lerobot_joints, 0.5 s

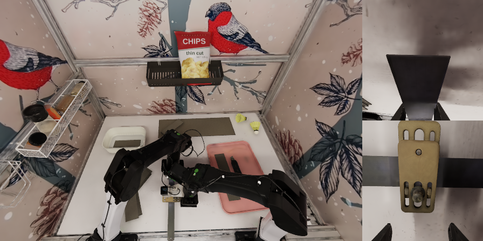R joints 62 98 68 -49 -2 -30, 163 0 67, 4 18 -98, 100 1 5, 59. L joints -41 123 100 -82 6 -41, 253 62 63, -26 9 -96, 1 -99 -10, 27. Camera -62 18 811, 68 -1 -73, -2 -100 -1
{"right_j1.pos": 61.9, "right_j2.pos": 98.1, "right_j3.pos": 68.0, "right_j4.pos": -49.3, "right_j5.pos": -2.3, "right_j6.pos": -30.2, "right_grip.pos": 66, "left_j1.pos": -40.8, "left_j2.pos": 123.0, "left_j3.pos": 100.1, "left_j4.pos": -82.1, "left_j5.pos": 6.4, "left_j6.pos": -40.9, "left_grip.pos": 30}

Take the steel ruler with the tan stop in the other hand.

{"right_j1.pos": 65.0, "right_j2.pos": 105.1, "right_j3.pos": 76.5, "right_j4.pos": -52.8, "right_j5.pos": -2.0, "right_j6.pos": -26.5, "right_grip.pos": 67, "left_j1.pos": -40.8, "left_j2.pos": 123.0, "left_j3.pos": 100.1, "left_j4.pos": -82.1, "left_j5.pos": 6.4, "left_j6.pos": -40.9, "left_grip.pos": 15}
